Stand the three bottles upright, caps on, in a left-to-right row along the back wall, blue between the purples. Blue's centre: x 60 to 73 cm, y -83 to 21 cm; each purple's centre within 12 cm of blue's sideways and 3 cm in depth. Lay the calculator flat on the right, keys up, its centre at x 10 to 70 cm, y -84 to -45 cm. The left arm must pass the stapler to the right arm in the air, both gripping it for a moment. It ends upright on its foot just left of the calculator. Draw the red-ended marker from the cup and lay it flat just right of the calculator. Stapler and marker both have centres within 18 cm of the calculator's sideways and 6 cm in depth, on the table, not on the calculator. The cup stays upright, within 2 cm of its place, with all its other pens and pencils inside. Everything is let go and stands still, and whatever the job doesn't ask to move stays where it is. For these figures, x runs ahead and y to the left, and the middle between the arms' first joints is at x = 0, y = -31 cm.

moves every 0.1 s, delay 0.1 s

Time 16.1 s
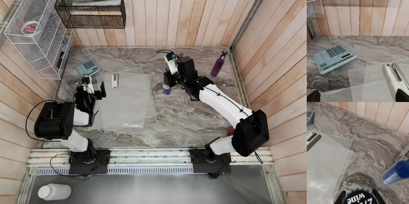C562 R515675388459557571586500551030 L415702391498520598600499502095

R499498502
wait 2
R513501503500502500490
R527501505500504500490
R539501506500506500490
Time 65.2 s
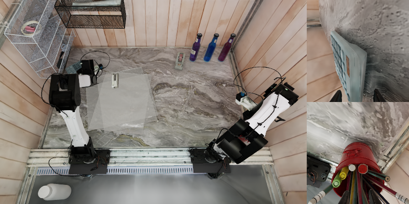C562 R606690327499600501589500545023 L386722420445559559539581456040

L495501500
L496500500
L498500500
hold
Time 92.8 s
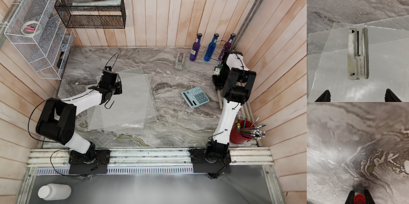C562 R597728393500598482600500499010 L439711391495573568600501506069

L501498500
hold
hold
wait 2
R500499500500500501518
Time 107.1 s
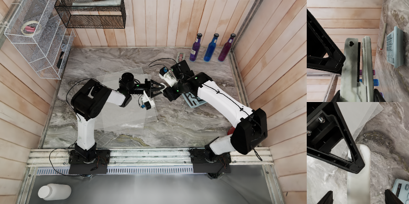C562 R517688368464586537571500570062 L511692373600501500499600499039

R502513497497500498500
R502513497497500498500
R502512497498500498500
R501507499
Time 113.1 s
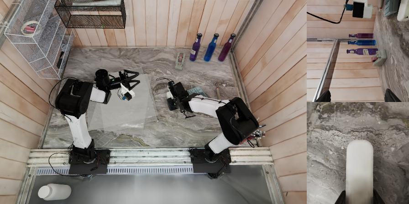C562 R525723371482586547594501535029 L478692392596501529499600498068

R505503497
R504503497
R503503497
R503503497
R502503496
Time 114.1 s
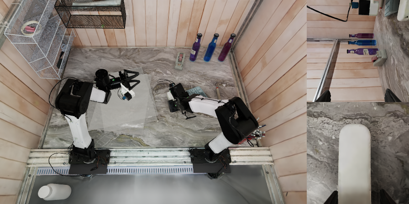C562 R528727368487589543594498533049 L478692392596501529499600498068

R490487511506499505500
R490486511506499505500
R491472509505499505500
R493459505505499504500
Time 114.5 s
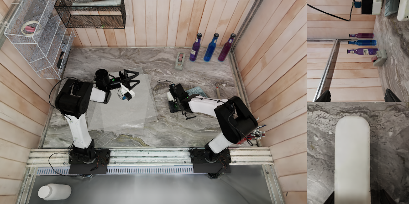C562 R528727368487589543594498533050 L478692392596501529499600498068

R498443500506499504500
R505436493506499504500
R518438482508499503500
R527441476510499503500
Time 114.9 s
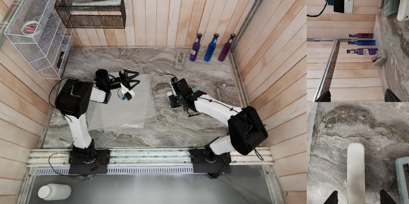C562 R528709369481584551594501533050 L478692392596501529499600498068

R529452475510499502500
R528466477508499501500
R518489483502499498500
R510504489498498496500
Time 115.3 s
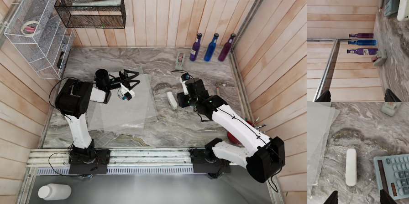C562 R536689363476573564595502532050 L478692392596501529499600498068

R504509493497498496500
R502509496497498497500
R501507497498499498500
R501506497
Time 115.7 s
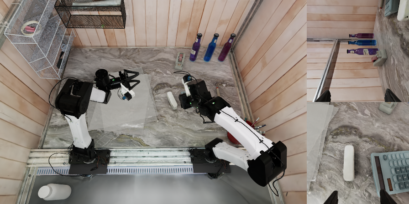C562 R537690362477575563594501533050 L478692392596501529499600498068

R501506498
R501504499
hold
hold
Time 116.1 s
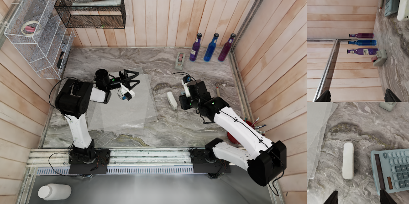C562 R537692361478576561594500534050 L478692392596501529499600498068

hold
hold
hold
hold
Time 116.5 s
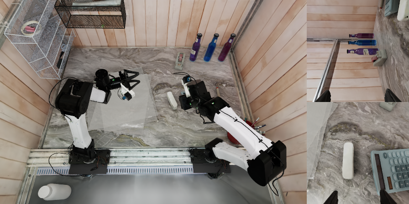C562 R537692361478576561594500534050 L478692392596501529499600498068

hold
hold
hold
hold
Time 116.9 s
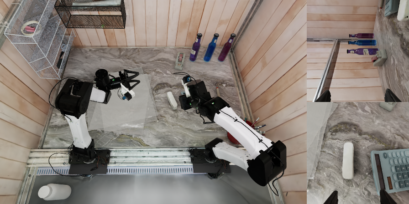C562 R537692361478576561594500534050 L478692392596501529499600498068

hold
hold
hold
hold
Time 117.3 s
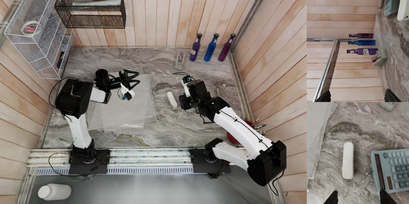C562 R537692361478576561594500534050 L478692392596501529499600498068

done
